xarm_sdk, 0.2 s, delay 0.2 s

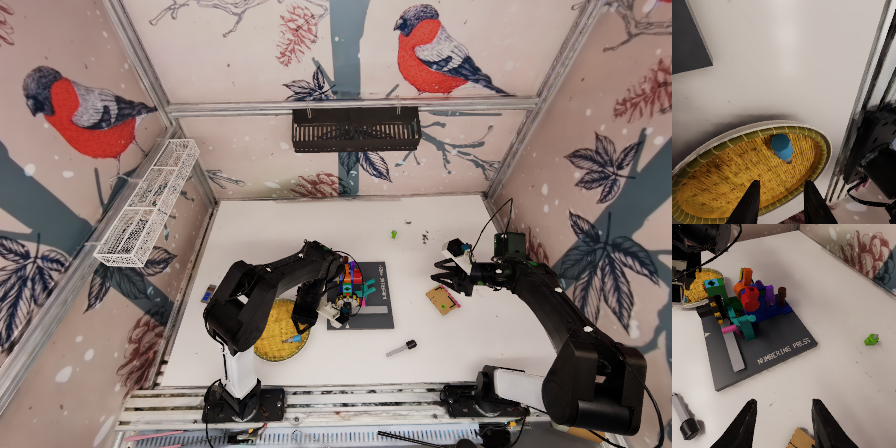R 284 -212 182, 38 77 -52, 89 -45 -1, 35. L 182 165 77, -35 26 -90, -92 9 38, 30. Camera -119 63 883, 64 0 -77, -2 -100 -1
right.set_servo_cartesian([283.9, -211.8, 181.6, -179.1, -58.7, 62.5])
right.set_gripper_position(336)
left.set_servo_cartesian([181.5, 165.1, 76.6, 157.1, 12.0, -100.9])
left.set_gripper_position(283)

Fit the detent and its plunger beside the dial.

right.set_servo_cartesian([283.8, -211.8, 181.7, -179.1, -58.7, 62.5])
right.set_gripper_position(339)
left.set_servo_cartesian([170.1, 169.2, 53.7, 162.8, 15.0, -98.4])
left.set_gripper_position(277)
